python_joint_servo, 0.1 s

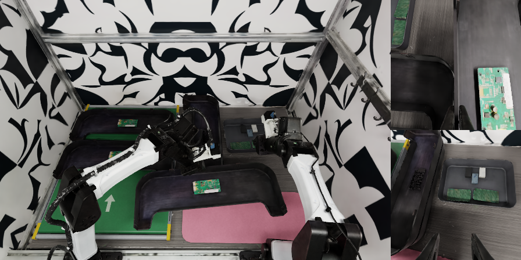R joints -5 78 66 -38 -13 -7, 373 -298 216, 65 17 -74, 16 -98 -9, 37. L joints -44 110 99 -50 22 33, 277 -76 188, 1 -57 -82, -100 -8 4, 4. Camera -104 -43 911, 61 -1 -79, -1 -100 1
right.servo_j([-0.082, 1.356, 1.158, -0.671, -0.235, -0.120])
right.gripper.move(0.037)
left.servo_j([-0.775, 1.912, 1.725, -0.878, 0.389, 0.582])
left.gripper.move(0.004)

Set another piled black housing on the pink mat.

right.gripper.move(0.036)
left.servo_j([-0.699, 1.860, 1.639, -0.949, 0.459, 0.722])
left.gripper.move(0.000)
